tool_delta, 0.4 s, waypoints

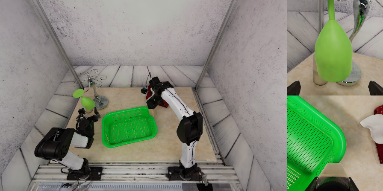R 50 689 521, -26 94 21, 66 1 75, 41. L -403 736 506, -32 3 95, 94 -12 32, 95. Camera 888, 0 75 67, 100 1 0

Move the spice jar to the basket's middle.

R525432563492510518459 L500500500500500500501
